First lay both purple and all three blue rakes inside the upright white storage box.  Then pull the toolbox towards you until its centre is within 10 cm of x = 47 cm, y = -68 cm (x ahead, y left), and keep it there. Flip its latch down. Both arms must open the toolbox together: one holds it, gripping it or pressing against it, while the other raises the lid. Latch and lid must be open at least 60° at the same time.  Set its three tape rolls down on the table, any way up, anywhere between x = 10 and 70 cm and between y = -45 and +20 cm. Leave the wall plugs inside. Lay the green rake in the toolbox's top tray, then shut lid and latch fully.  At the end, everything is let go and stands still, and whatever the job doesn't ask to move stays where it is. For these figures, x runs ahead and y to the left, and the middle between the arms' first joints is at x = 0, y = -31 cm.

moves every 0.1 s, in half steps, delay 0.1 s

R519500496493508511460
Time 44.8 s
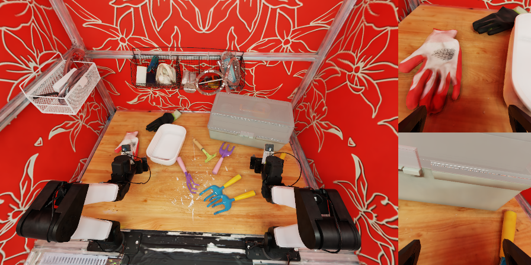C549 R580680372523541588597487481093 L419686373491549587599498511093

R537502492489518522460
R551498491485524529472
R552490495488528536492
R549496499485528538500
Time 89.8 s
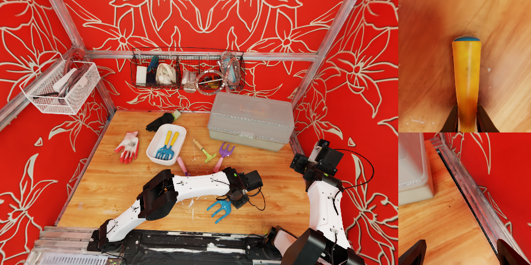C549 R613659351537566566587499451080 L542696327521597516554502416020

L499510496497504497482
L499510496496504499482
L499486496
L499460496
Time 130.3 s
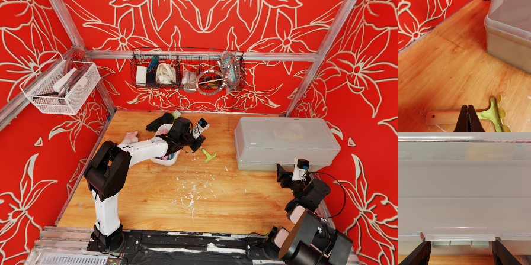C549 R597670354503520598600499497068 L508669392568553550556506418000

R491494494508500502490 L581492477513546450500
R494498492 L583490476513546450500
R494498492 L586496480512540456500
R493498494 L591496486513536462500
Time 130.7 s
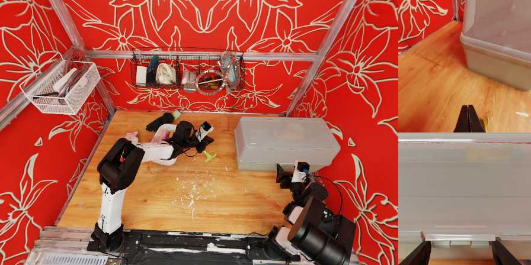C549 R597670354503515599600499497068 L519673391584538538542499409000

R495498495 L589492497513526468500
R495498497 L582488498514520476500
R497498497 L564488496512514482500
L552492497509512486500
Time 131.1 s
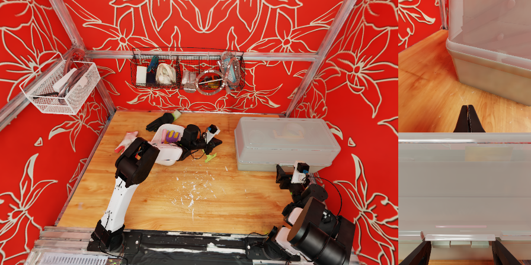C549 R597670353503514599600499497068 L530677392591529531533497406000

L543494499507510487500
L539498501507508489500
L533498497504506491500
L530496494506506493500
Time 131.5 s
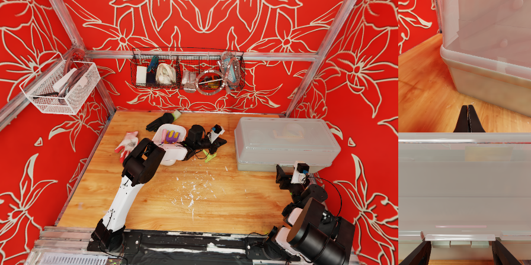C549 R597670353503514599600499497068 L536678394592526530532498405000

L528494496506506493500
L527494498506504493500
L525500499503504495500
L525506497501504496500
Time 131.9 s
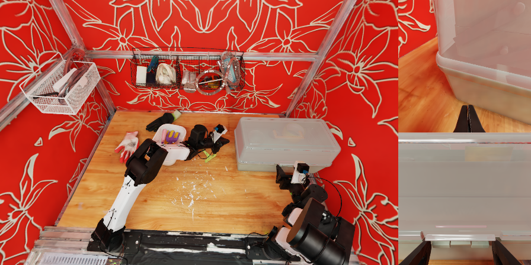C549 R597670353503514599600499497068 L539677394592524530531499405000

L519506496501504496500
L514506493
L510506492
L508504492501504496500
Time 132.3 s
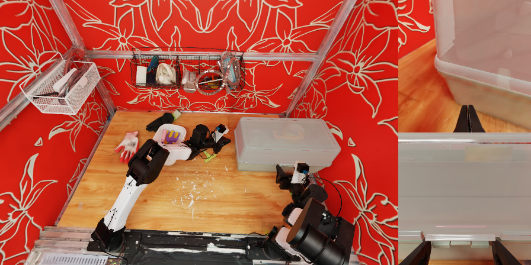C549 R597670353503514599600499497068 L541678395592524530531499405000

L508504492501506496500
L510504492501506496500
L508502492501506496500
L508496492503506497500
L506488493503504495500
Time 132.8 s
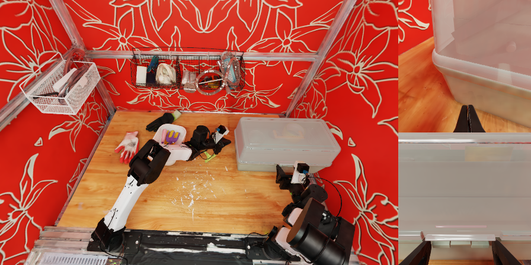C549 R597670353503514599600499497068 L541680395592525529531498405000

L503488497503504497500
L502492498
L500496500
hold
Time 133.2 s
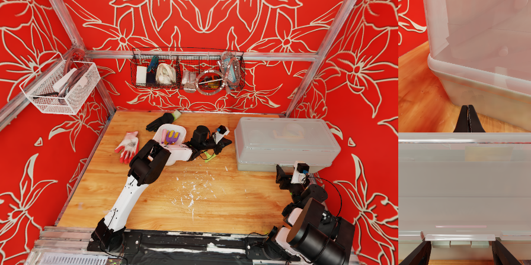C549 R597670353503514599600499497068 L542679394593523528529498404000

hold
hold
R500498502502500502514 L505500497
R500498502502500502511 L512500490
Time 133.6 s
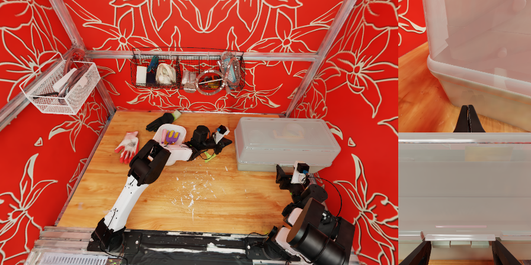C549 R596669353503514599600501497069 L542678394593523527528498404000

R500490492490500498508 L518502486
R505490479477502491500 L518502484
R506490473463504490500 L518502486
R504520472448504496500 L512502490
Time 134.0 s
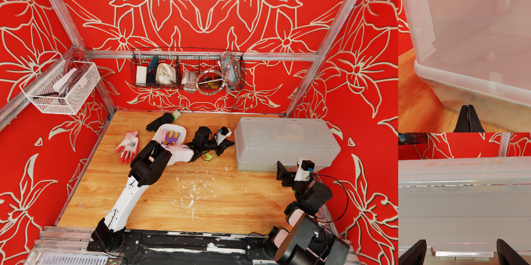C549 R596658353501508600600501499079 L545678391594523525526498404000

R502560480431504507500 L510502492500494500500
R502576482424506510500 L510502490500494500500
R504574484425506506500 L510502490
R502566482428506500500 L510502490
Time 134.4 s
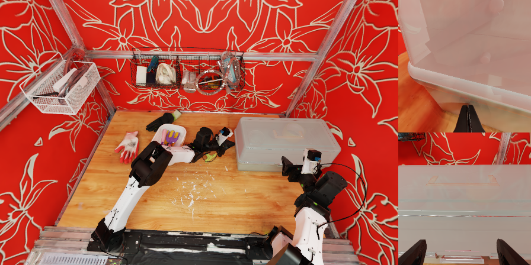C549 R597651352501521598600501499079 L546678390594523526527498404000

R502566480442504495500 L508502490
R503566476454502494460 L509502488
R505568477465502492460 L509502488
R504558480474500490461 L509502488
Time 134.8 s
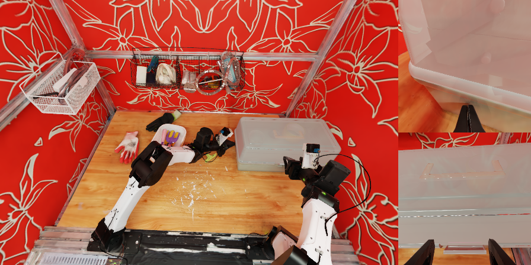C549 R596652352500541591600505497060 L546678391593523527528498404000

R507544487480500487482 L509502488
R508538490483500486490 L507500487
R508532492487498487500 L507500487
R504522493490498488500 L507498487
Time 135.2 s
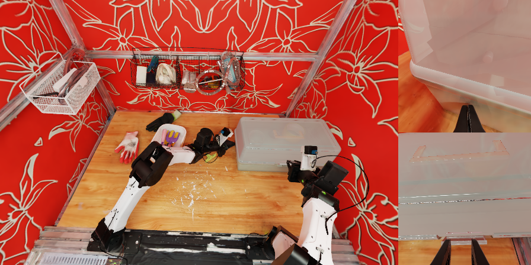C549 R596657351501549587600506495022 L546679391593523529531499405000

R501512496496496489500 L507498487
R501508504497496493500 L507498489
R499506512 L507498489
R498506516 L507498489
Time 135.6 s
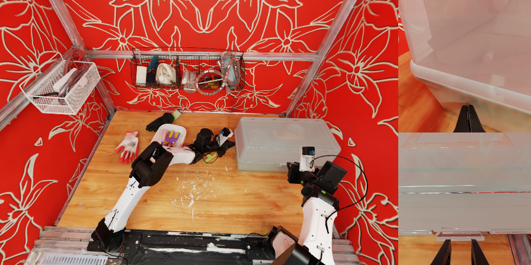C549 R597660350503552585600501496022 L546679391593523530531499405000

R500502518 L507498489
R503494521507502497500 L507498489
R505492522507502497500 L507498489
R506492518506502499500 L504498491
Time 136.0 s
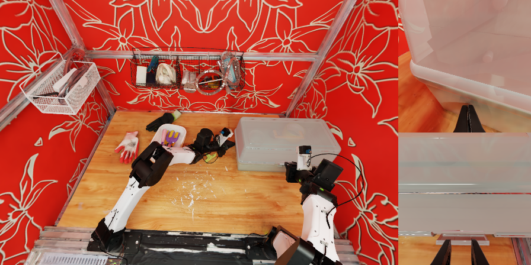C549 R596662352502554584600500498022 L546679391593523530531499405000

R506494512506502501500 L504498491
R505492507506502501500 L504498491
R503490507506502501500 L504498491
R503490507506502501500 L504498493
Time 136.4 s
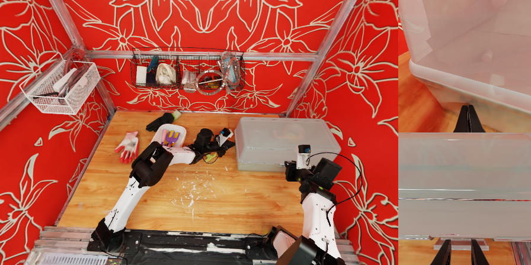C549 R597662353502554584600499498022 L546679391593523530531499405000

R503492507506502501500 L504496493
R501492504 L503496495
R499496504 L503496495
L503496495
